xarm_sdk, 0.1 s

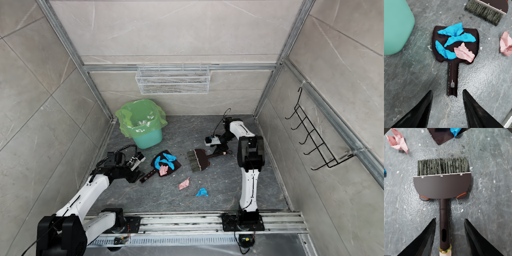R 398 -198 62, -12 52 -84, 98 20 -2, 49. L 245 236 91, 40 -40 -82, -68 -73 2, 56. Camera -121 -51 902, 64 -1 -77, -1 -100 0
right.set_servo_cartesian([398.2, -197.7, 62.0, -178.6, -32.6, 100.8])
right.set_gripper_position(439)
left.set_servo_cartesian([245.1, 235.5, 91.2, 178.6, -34.7, -42.4])
left.set_gripper_position(497)

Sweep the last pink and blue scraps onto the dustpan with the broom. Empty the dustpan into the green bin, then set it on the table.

right.set_servo_cartesian([387.9, -210.2, 69.0, -177.4, -36.9, 101.7])
right.set_gripper_position(440)
left.set_servo_cartesian([240.2, 228.5, 88.6, 179.5, -37.6, -46.5])
left.set_gripper_position(488)
